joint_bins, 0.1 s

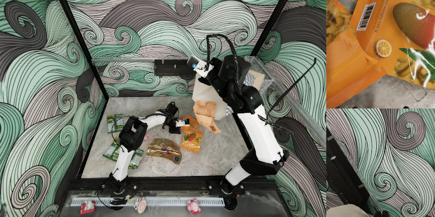R joints 36 93 133 -42 26 -60, 362 -116 592, 98 19 -3, 12 -47 87, 3. L joints -37 124 93 -35 25 50, 351 -60 67, 3 -57 -82, -100 4 -6, 39. Camera -153 60 887, 65 0 -76, 0 -100 0

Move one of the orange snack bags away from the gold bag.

128 128 128 128 128 128 0 127 135 136 122 131 138 98
